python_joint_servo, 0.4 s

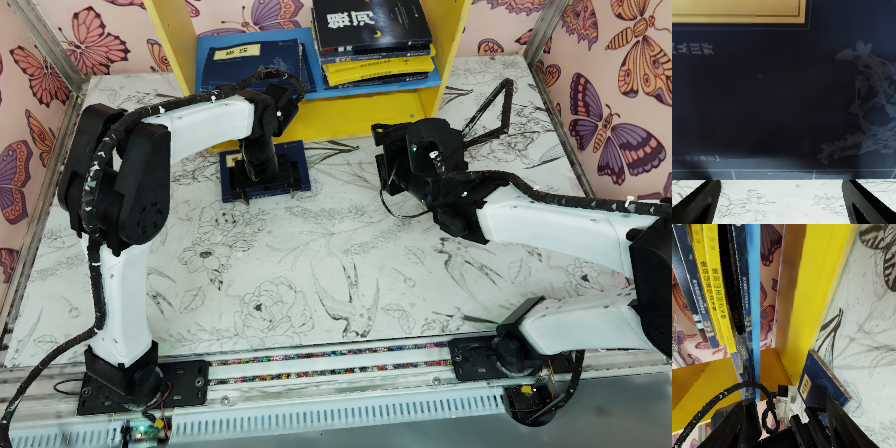R joints 33 76 34 19 12 94, 350 -113 154, 86 32 -39, -37 -14 -92, 58. L joints -31 123 91 -58 -1 -36, 346 99 17, 0 0 -100, 10 -100 0, 89. Camera -115 2 710, 49 -4 -87, -8 -100 0
right.servo_j([0.584, 1.326, 0.594, 0.325, 0.215, 1.645])
right.gripper.move(0.058)
left.servo_j([-0.542, 2.150, 1.591, -1.018, -0.010, -0.632])
left.gripper.move(0.089)

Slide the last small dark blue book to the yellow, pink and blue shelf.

left.servo_j([-0.531, 2.151, 1.601, -1.002, -0.028, -0.577])
